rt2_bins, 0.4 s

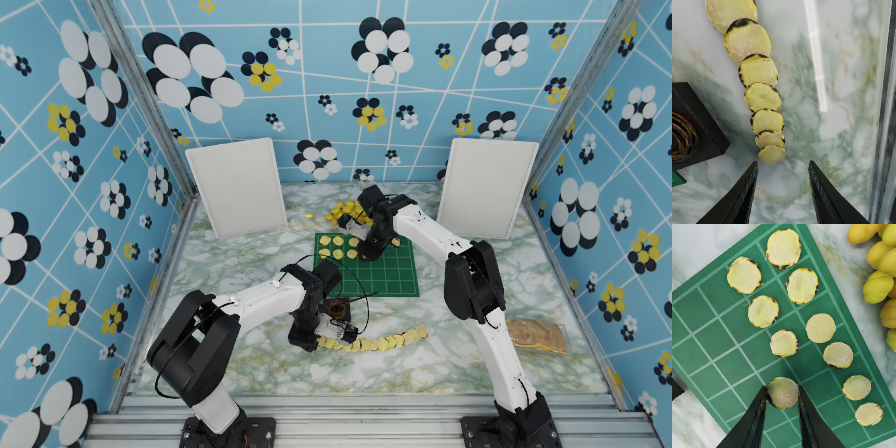R 447 -16 40, 12 25 -96, 85 -53 -3, 31. L 202 129 36, -9 -5 -99, -96 28 7, 51. Camera -114 62 882, 62 1 -78, 0 -100 -1

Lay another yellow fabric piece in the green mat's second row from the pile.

0 133 118 109 124 131 127 197 126 131 123 130 128 128 115
